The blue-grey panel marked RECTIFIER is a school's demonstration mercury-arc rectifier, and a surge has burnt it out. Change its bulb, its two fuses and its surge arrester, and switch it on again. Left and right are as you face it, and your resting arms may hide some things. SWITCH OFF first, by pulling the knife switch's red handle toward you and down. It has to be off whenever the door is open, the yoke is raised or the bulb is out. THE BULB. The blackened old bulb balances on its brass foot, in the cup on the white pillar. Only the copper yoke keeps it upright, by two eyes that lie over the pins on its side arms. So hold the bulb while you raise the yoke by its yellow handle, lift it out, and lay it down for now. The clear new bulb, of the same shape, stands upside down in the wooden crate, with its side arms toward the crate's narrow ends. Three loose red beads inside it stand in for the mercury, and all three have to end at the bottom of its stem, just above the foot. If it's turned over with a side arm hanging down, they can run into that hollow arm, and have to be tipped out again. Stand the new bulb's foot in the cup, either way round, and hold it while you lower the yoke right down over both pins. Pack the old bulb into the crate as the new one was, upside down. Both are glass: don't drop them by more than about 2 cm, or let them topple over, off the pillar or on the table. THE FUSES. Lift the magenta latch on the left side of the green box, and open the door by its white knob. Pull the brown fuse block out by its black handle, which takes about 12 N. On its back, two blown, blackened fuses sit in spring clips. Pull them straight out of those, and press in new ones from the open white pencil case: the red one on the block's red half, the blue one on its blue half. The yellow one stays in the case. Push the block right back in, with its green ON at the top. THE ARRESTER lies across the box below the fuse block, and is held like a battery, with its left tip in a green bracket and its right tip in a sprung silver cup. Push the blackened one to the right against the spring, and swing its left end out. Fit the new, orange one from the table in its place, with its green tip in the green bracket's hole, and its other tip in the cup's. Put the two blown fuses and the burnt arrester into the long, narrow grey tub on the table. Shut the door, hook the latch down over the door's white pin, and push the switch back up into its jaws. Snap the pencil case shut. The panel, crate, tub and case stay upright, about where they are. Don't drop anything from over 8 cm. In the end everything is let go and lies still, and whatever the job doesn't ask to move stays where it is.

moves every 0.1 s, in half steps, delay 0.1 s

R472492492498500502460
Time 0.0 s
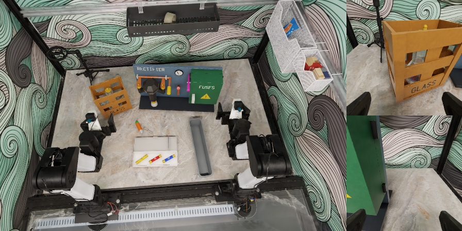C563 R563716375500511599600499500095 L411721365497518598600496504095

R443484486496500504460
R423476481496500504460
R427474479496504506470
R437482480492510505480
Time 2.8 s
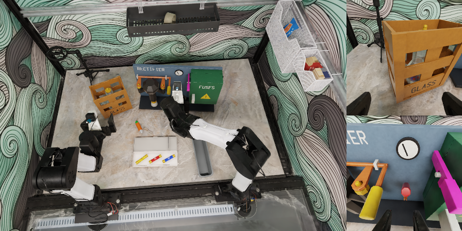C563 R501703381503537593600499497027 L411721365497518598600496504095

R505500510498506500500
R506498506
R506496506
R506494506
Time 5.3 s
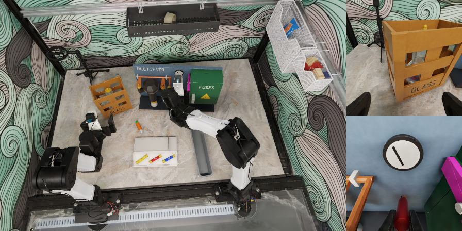C563 R503708393507539592600499493016 L411721365497518598600496504095

R500494502504498498493
R500494502
R500494502
R500494502
R500494502
R497500488514498499490
R494506472524498498490
R495514460532498498490
R499520456534502496490
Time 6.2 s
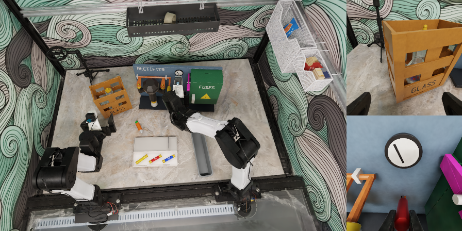C563 R502709391506532595600500494016 L411721365497518598600496504095

R499526452534502496490
R499532450532502496490
R499526460522502497490
R500520470510502497490
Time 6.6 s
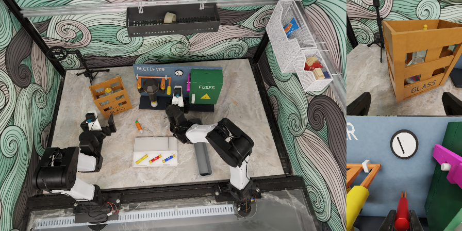C563 R502711387506513599600500494016 L411721365497518598600496504095

R499516478
R499516480
R499516480498502498514
R499516480498502498507
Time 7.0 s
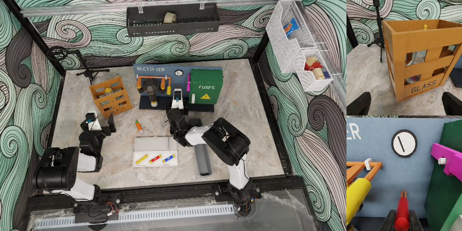C563 R502712386506509599600500494017 L411721365497518598600496504095

R501514484
hold
R500498506
R498498504
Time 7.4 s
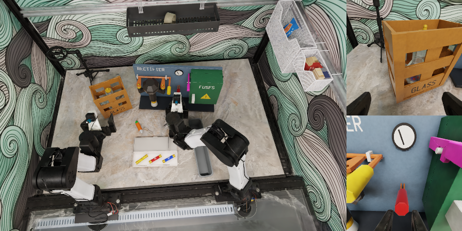C563 R502713383508510599600498492023 L411721365497518598600496504095

R496500504
R496500504
R494498502
R497464518484492503500
R500428534468486504500
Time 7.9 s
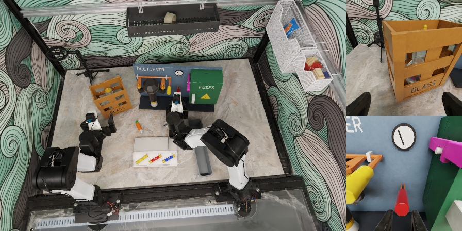C563 R502714383507511599600498493023 L411721365497518598600496504095

R502424530472488504500
R503442514482492503500
R499504492482494495484
R495538490481494489484
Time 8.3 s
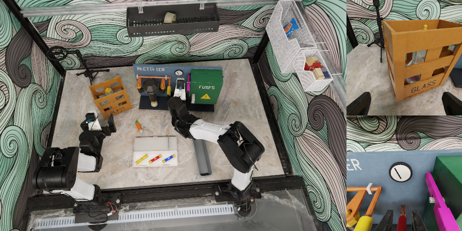C563 R503700389504516599600505495023 L411721365497518598600496504095

R497524492489496491493
R496512494492496493500
R496504496
R496498498
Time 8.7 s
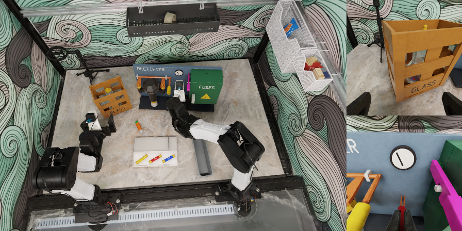C563 R503705388503525597600499498004 L411721365497518598600496504095

R496492498
R498490500
R498490500
R498490500
R497510486496498502500
R494530472488494501500
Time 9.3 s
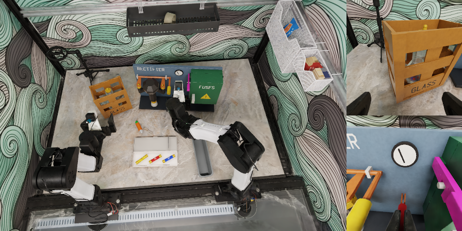C563 R503706387502526597600498498004 L411721365497518598600496504095

R495552460480492501500
R499570454476490500500
R503584454472490496500
R503598456470488494500
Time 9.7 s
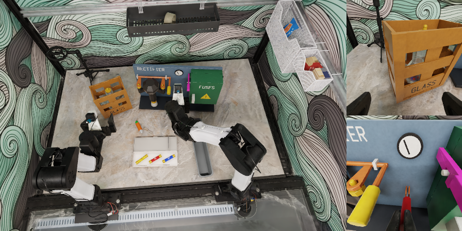C563 R501708383498529596600501501004 L411721365497518598600496504095

R505602460472488492500
R506602464474488492500
R510582475480494493500
R509560485486496493500
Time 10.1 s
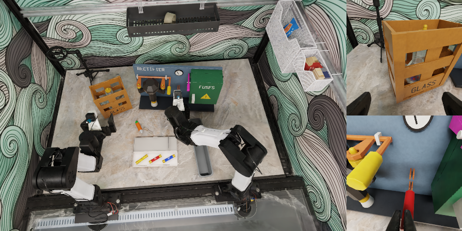C563 R500716378493537593600502507004 L411721365497518598600496504095

R509550491488500493500
R511548491488500493500
R529520490499500492500
R547490489511498493500
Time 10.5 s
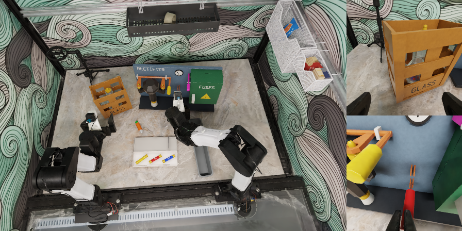C563 R500717377492538592600502508004 L411721365497518598600496504095

R561456488520498493500
R561414494530498500500
R556384502540498505500
R550372503544496507500
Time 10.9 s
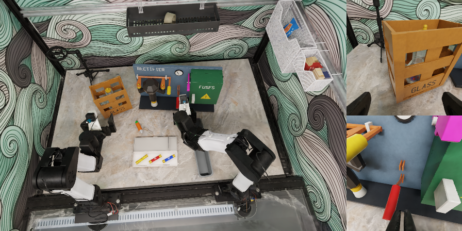C563 R508715374491534594599498510004 L411721365497518598600496504095

R534404502534498506500
R518436505524498504500
R508464505514500501500
R508478503510500501500
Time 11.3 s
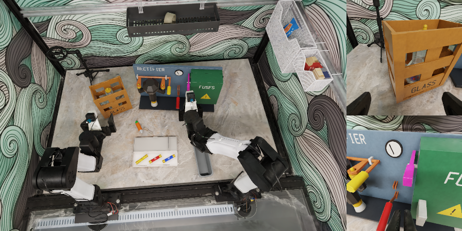C563 R512704374490521597599499511004 L411721365497518598600496504095

R510480503508502503500
R510482503508502503500
R508482503508502503500
R506484502506502502500
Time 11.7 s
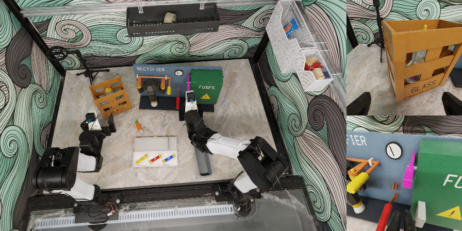C563 R512703375490520597599498511004 L411721365497518598600496504095

R504488500
R502492500
hold
hold
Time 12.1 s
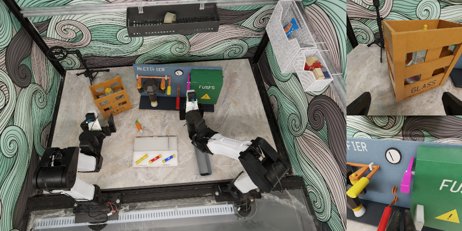C563 R513701375489517598599499511004 L411721365497518598600496504095

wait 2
R499500514
R498496528
R496486536496500500500
R489480537494498500500
R486478527486496497500
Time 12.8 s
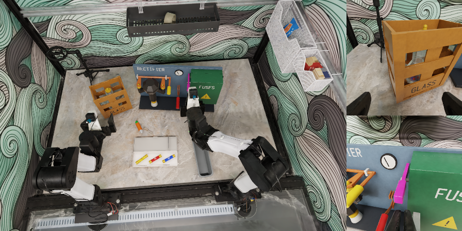C563 R514698378491516598600500509004 L411721365497518598600496504095

R489478519482496497500
R493466516478498497500
R493454512478498501500
R493448512478496503500
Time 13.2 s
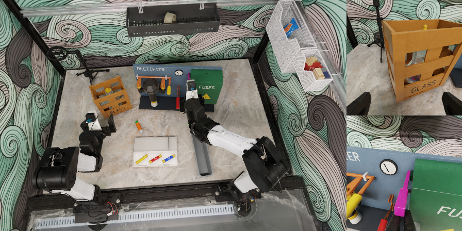C563 R514694381492524597600497509004 L411721365497518598600496504095

R495454514476496502500
R494476506478496501500
R494494500484496501500
R494514468492498501500
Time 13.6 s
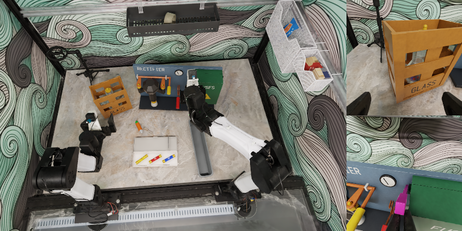C563 R514686384492532594600498509004 L411721365497518598600496504095

R498522442498500504500
R507540430508506505526
R508550432516510507526
R511546453518514507514
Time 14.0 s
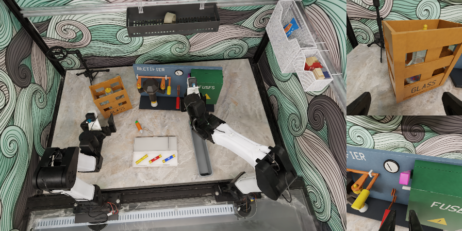C563 R514692375490533594599497511022 L411721365497518598600496504095

R516546471523518510500
R517534485527520512500
R517536491527520512500
R512532505522518507500
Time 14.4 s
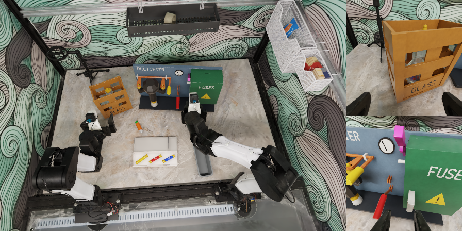C563 R517703369496526596600497505029 L411721365497518598600496504095

R509520513520516507500
R509510519516514505500
R509512515512512503500
R509516513508510501500
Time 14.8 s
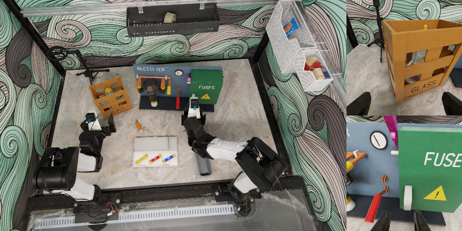C563 R518708370501519598600499499029 L411721365497518598600496504095

R509520509506508500500
R511522509504508498500
R511522509504508498500
R511524509502508498500
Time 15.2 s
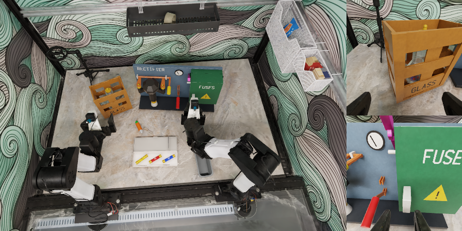C563 R518709372503515599600500497029 L411721365497518598600496504095

R510522507502506496500
R508518503500506496500
R506514500
R506512500
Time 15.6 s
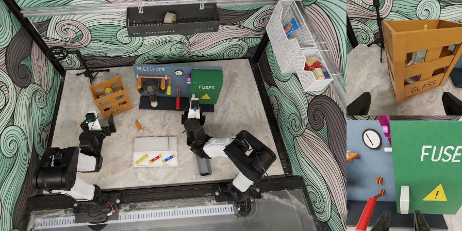C563 R519711373505513599600501495029 L411721365497518598600496504095

R504514500
R504516500
R502514500
R502510500
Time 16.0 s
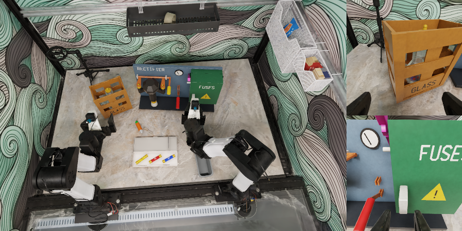C563 R519711373506514599600500494029 L411721365497518598600496504095

R500504500
hold
hold
R499504512
R501504522
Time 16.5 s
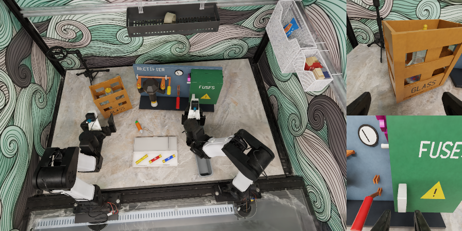C563 R520712373507514599600499493029 L411721365497518598600496504095

R500504534
R493494540504496504500
R489488541504494506500
R489488541504494506500
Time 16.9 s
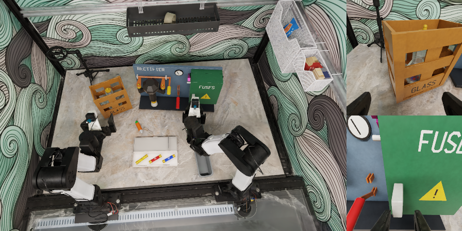C563 R521715377509516598600497491029 L411721365497518598600496504095

R490486531504494504500
R487488519504494504500
R485488509504494504500
R487488509504494504500
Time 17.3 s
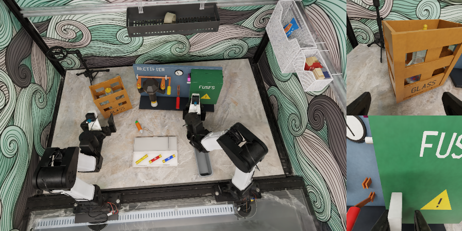C563 R522715380509515598600498491029 L411721365497518598600496504095

R487488509504494504471
R487488507502494504471
R499490508502500502488
R500490506502500500488
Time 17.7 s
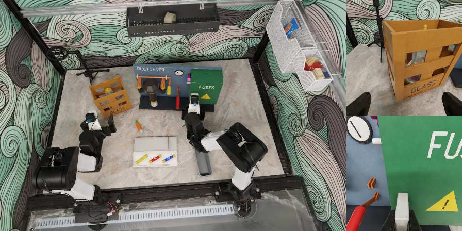C563 R520715381506515599600499494013 L411721365497518598600496504095

R500490506502500500488
R500490506
R500490506
R500490506
R500490506
R507490492502490500490
R513490481502478500490
R518490469502468498490
R522490463504462498490
R524490466504460498490
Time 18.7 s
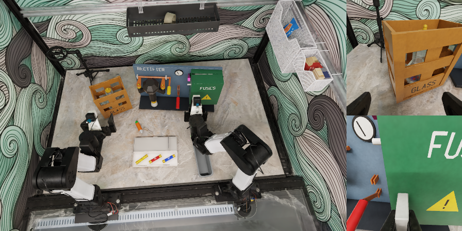C563 R521715378497516599600500503013 L411721365497518598600496504095

R524490466504460500490
R526490468504460500490
R526490468504460500490
R528490470504460500490
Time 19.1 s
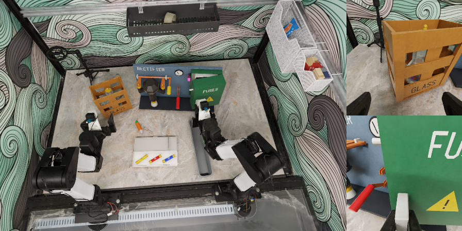C563 R525715372477516596597500523013 L411721365497518598600496504095

R528490472506460500490
R530490474506462500490
R530492476506462500490
R532492476504462500490
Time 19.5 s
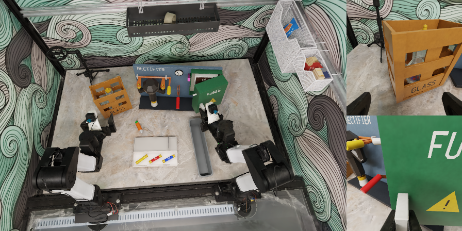C563 R530715368458516589590500543013 L411721365497518598600496504095

R532492478504464500490
R533492480504464500490
R533492482504466500490
R533492484502466500490
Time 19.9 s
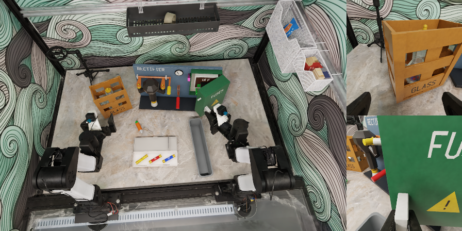C563 R535715364442516580581500558014 L411721365497518598600496504095

R533492486502464500490
R533492488502464500490
R533492488502464502490
R518492493502474502490
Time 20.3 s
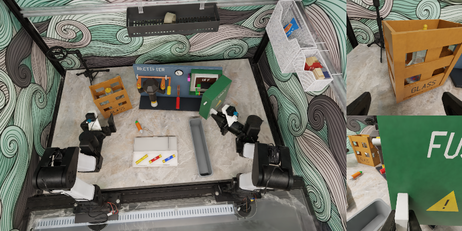C563 R543715361427515566567500574013 L411721365497518598600496504095

R506490498502486502490
R496490500500494502535
R496490502500498502535
R494494500500498502526
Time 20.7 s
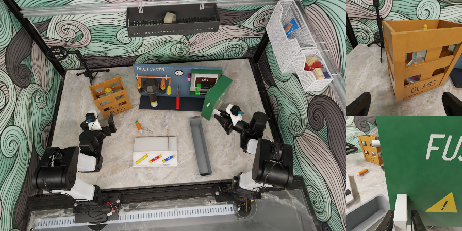C563 R545714362422514562562498579034 L411721365497518598600496504095

R493508489494498504500
R491512487492498503500
R491512487492498503500
R493510489492498503500
